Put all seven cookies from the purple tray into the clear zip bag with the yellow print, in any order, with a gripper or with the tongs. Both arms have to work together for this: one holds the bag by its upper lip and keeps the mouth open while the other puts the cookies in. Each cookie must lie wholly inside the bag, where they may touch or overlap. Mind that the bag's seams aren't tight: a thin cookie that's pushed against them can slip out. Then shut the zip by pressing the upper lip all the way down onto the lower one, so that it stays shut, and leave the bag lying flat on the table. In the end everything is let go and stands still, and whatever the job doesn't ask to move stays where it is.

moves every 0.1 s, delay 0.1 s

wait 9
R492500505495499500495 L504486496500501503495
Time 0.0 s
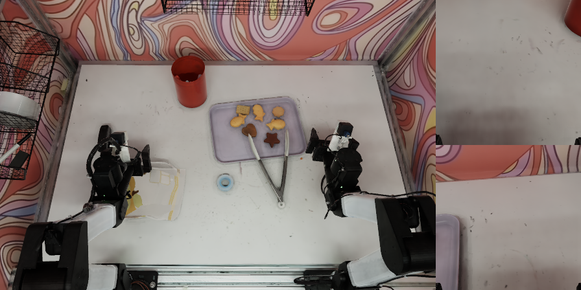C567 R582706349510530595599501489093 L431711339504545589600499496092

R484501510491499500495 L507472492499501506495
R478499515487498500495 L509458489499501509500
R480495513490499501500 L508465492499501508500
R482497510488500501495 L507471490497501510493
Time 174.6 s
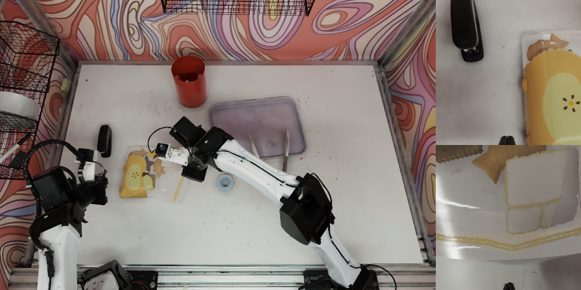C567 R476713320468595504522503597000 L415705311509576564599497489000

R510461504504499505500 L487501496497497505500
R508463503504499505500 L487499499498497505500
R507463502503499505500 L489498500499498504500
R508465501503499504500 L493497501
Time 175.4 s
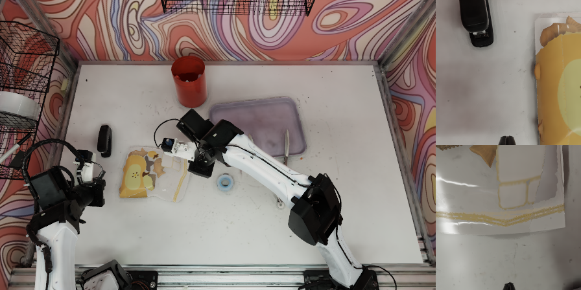C567 R481707321469595504523503597000 L412706310505580560600500491000

R500468502504499506500
R500470502504499506500
R500470502504499506500
R500473502503499505500
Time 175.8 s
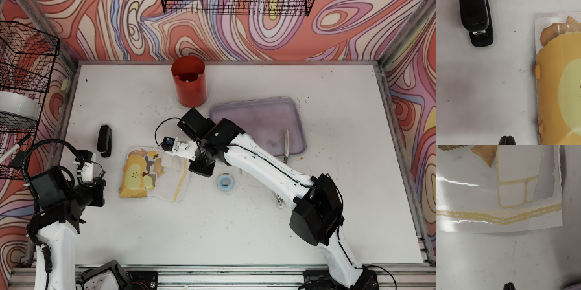C567 R481705321468594505522502597000 L412706310505580560600500491000

R500481501502500503500
R499493501
R500502500
R500504499
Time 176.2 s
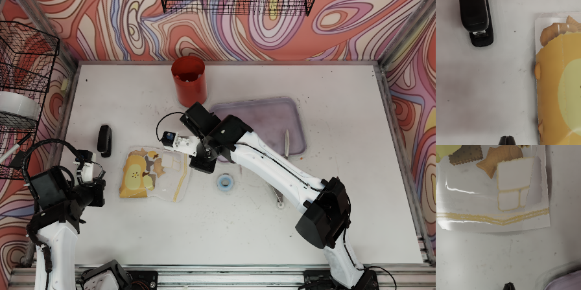C567 R481698321464593508522501598000 L412706310505580560600500491000

R499504500
R499504500
R499503500
R499503500
R499503501
R499503501
R500504501
R500505500
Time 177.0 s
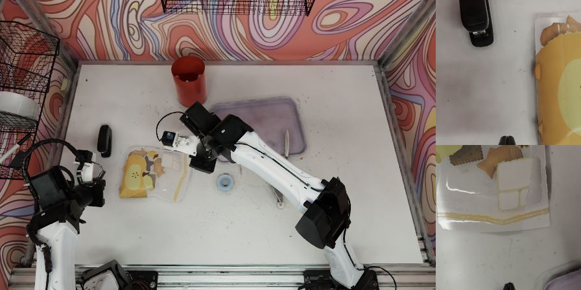C567 R481698322463593508522500598000 L412706310505580560600500491000

R500506500
R500506500
R501505500
R501505500
R500503500
R500502500
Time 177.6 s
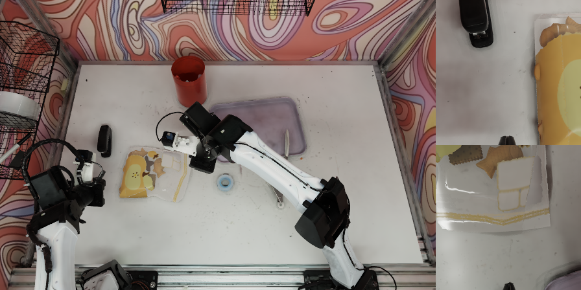C567 R481698322464593508522501598000 L412706310505580560600500491000

R501502500
hold
hold
hold
